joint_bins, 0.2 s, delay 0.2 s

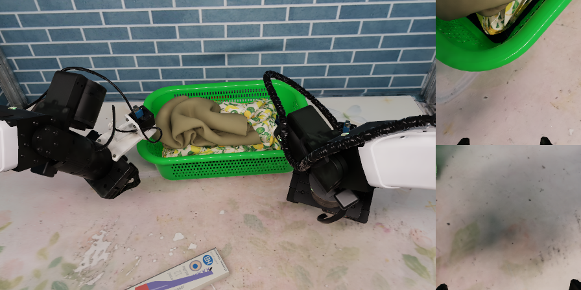R joints 27 88 52 -33 28 49, 320 -227 78, 48 -28 -83, -46 -89 3, 84. L joints -23 93 64 -28 2 27, 374 135 117, 49 -26 -83, -72 -66 -22, 49. Camera -65 -24 571, 74 -2 -67, -6 -100 -4

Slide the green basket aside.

138 142 150 106 113 156 229 123 149 164 100 126 150 131
